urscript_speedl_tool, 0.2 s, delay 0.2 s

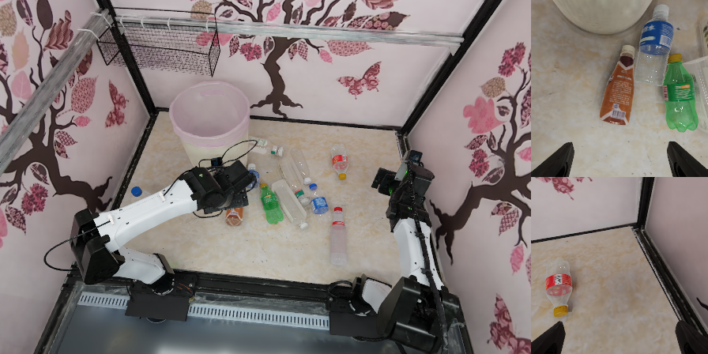R 426 727 470, 29 49 82, 94 0 -33, 89. L -102 752 395, 4 91 42, 98 -12 18, 77. Camera 935, 1 84 54, 100 -2 0

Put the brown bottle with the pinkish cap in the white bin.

speedl(in_tool([0.000, 0.000, 0.000, 0.00, 0.00, 0.00]), a=5) # right
rq_move(0) # right
speedl(in_tool([-0.074, -0.003, 0.090, 0.01, 0.00, 0.22]), a=5) # left
rq_move(6) # left
